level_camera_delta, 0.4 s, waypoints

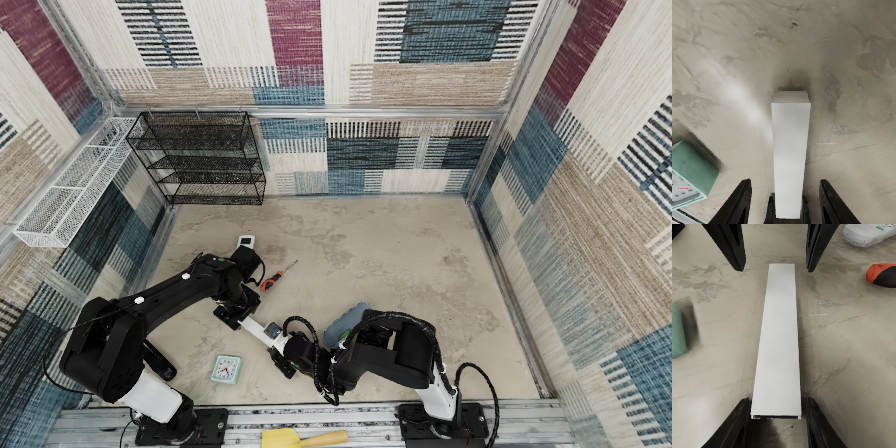R -172 877 296, -71 52 47, 56 1 83, 39. L -258 825 350, 0 100 -2, 56 1 83, 49. Camera 890, -1 77 64, 100 1 0

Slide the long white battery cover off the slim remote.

R505500496500500496501 L499500500500499501499
